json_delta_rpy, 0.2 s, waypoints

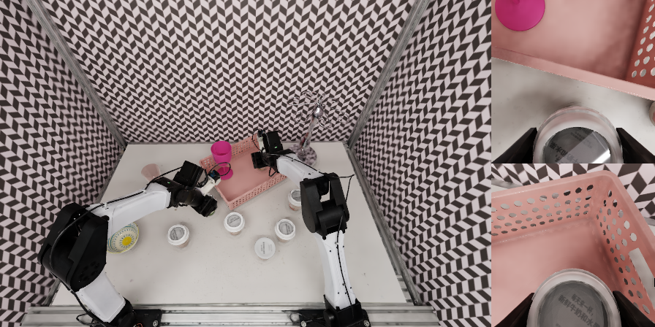R 589 -120 69, 66 21 -72, 30 -95 1, 70. L 371 97 66, 35 -30 -89, -66 -75 -1, 72. Camera -44 -55 793, 64 1 -77, 0 -100 -1

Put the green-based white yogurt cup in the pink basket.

{"right": {"rotation": {"roll": 0.0, "pitch": 0.1, "yaw": 0.0}, "grip": 0.72}, "left": {"rotation": {"roll": 0.1, "pitch": 0.0, "yaw": -0.1}, "grip": 0.73}}
